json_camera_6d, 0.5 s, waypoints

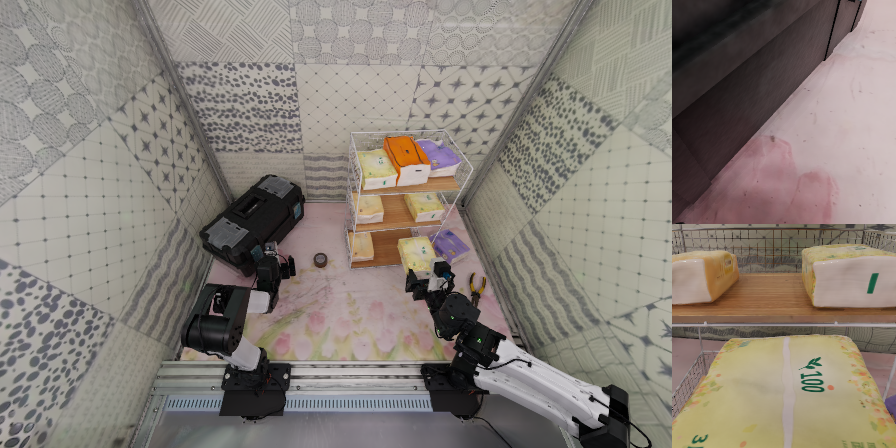R 256 125 732, -12 -72 68, 99 -10 7, 80. L -224 139 954, -7 -38 92, 100 -9 4, 93. Camera 892, 1 -63 -77
{"right": {"position": [0.256, 0.125, 0.732], "rotation": [-0.015, -0.686, -0.728, 0.992, -0.101, 0.075], "gripper": 0.080}, "left": {"position": [-0.224, 0.139, 0.954], "rotation": [-0.062, -0.920, -0.388, 0.995, -0.085, 0.044], "gripper": 0.093}}

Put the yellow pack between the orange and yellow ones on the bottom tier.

{"right": {"position": [0.282, 0.147, 0.796], "rotation": [0.061, -0.663, -0.747, 0.986, -0.077, 0.149], "gripper": 0.040}, "left": {"position": [-0.224, 0.138, 0.954], "rotation": [-0.062, -0.919, -0.388, 0.995, -0.085, 0.044], "gripper": 0.093}}
